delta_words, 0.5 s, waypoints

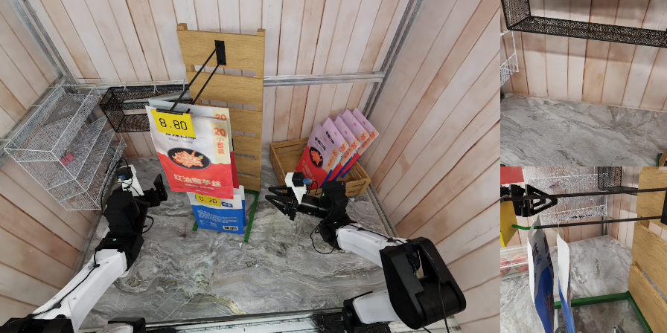R 57 617 429, -93 2 36, 36 4 93, 29. L -339 600 470, -14 15 98, 98 -10 16, 93. Camera 858, -1 75 66, 100 1 0

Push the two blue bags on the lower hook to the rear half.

R left 23 up 11 near 6 tipaway 1 ccw 6 close 1
